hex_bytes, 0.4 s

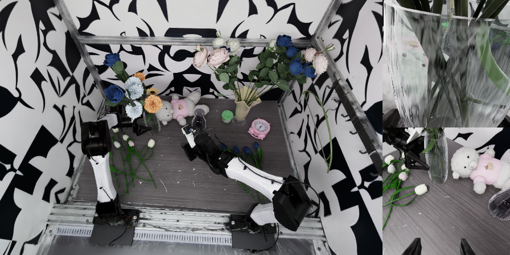R -20 787 457, -54 52 66, 78 0 63, 37. L -232 904 657, 96 22 18, 20 -7 -98, 93. Camera 997, 0 83 57, 100 0 0

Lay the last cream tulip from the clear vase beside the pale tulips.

80080080080080080099584380D5D980E808821000
